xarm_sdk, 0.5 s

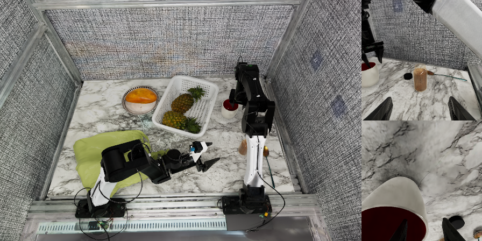R 469 -337 84, -2 -7 -100, -35 -93 7, 44. L 191 -171 144, 33 -94 3, -94 -33 0, 71. Camera -183 -37 961, 55 0 -84, -2 -100 -1
right.set_servo_cartesian([469.2, -337.0, 84.0, 175.9, -0.1, -20.6])
right.set_gripper_position(405)
left.set_servo_cartesian([191.2, -171.0, 144.4, -6.2, -88.3, 115.4])
left.set_gripper_position(649)

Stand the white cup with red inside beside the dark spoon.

right.set_servo_cartesian([469.8, -336.3, 69.1, 176.3, 0.3, -20.6])
right.set_gripper_position(396)
left.set_servo_cartesian([191.2, -171.0, 144.4, -5.9, -88.1, 115.1])
left.set_gripper_position(656)
